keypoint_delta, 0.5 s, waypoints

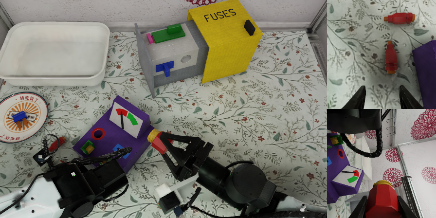R 5 508 197, -82 -3 57, 13 -98 14, 38. L -238 657 150, -42 82 39, 69 1 73, 47. Camera 708, 0 87 49, 100 0 0

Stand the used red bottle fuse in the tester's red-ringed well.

R500500500505463505495537495 L507510497493487517486489511
